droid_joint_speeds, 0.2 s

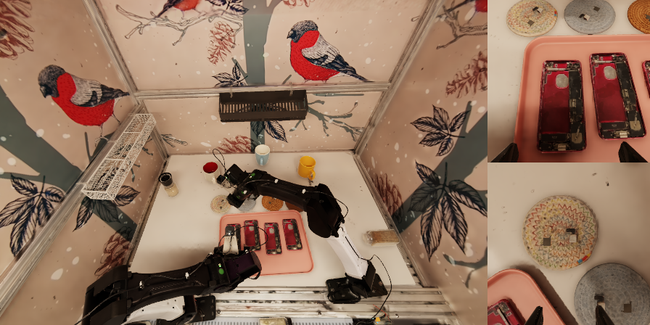R joints 47 132 115 -45 -1 -4, 378 106 89, 28 35 -89, 78 -63 0, 40. L joints -75 65 30 -33 -42 -61, 167 122 90, 71 -8 -70, -10 -100 1, 78. Camera -104 80 863, 67 -4 -74, -11 -99 -4

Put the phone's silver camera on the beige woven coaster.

[0.00, -0.20, -0.23, 0.00, 0.00, 0.00, 0.56, 0.02, -0.01, -0.03, 0.05, 0.00, 0.02, 0.15]
